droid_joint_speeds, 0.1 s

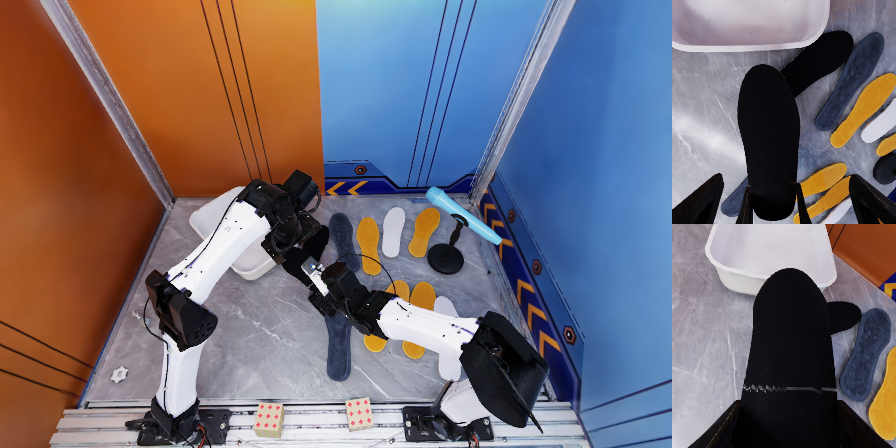R joints 48 85 48 -2 11 -8, 299 -16 136, 66 44 -61, 68 -69 24, 65. L joints -37 120 132 -85 -7 -77, 366 48 224, 29 -6 -95, 63 -74 24, 92. Camera -129 -56 878, 65 0 -76, -1 -100 -1

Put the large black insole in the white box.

[0.00, -0.07, 0.07, 0.04, -0.01, -0.03, 0.48, 0.01, -0.07, -0.12, 0.10, 0.02, 0.01, 0.00]
